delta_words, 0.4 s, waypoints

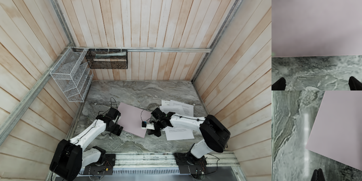R 106 838 287, -51 84 -18, 2 22 98, 0. L -154 830 312, 9 98 16, 93 -2 -37, 93. Camera 876, 0 76 65, 100 -1 0

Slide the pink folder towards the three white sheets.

R right 4 down 24 near 3 tipnear 1 L left 6 down 26 near 4 tipnear 1 ccw 1 tipleft 1
